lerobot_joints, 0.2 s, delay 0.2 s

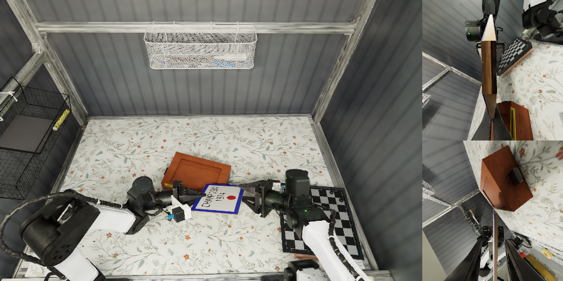R joints 4 54 27 -9 -49 91, 247 -155 168, 46 80 -39, -60 -4 -80, 40. L joints -36 97 28 66 48 55, 236 -23 166, 10 -99 -4, -60 -3 -80, 4. Camera -122 -49 882, 63 -1 -77, -2 -100 0
{"right_j1.pos": 4.0, "right_j2.pos": 53.8, "right_j3.pos": 26.8, "right_j4.pos": -8.9, "right_j5.pos": -48.8, "right_j6.pos": 91.3, "right_grip.pos": 42, "left_j1.pos": -36.0, "left_j2.pos": 96.5, "left_j3.pos": 28.2, "left_j4.pos": 65.7, "left_j5.pos": 47.8, "left_j6.pos": 55.4, "left_grip.pos": 4}

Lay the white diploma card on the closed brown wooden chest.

{"right_j1.pos": 6.9, "right_j2.pos": 56.5, "right_j3.pos": 25.7, "right_j4.pos": -2.9, "right_j5.pos": -45.9, "right_j6.pos": 94.0, "right_grip.pos": 42, "left_j1.pos": -36.0, "left_j2.pos": 96.5, "left_j3.pos": 28.2, "left_j4.pos": 65.7, "left_j5.pos": 47.8, "left_j6.pos": 55.4, "left_grip.pos": 0}
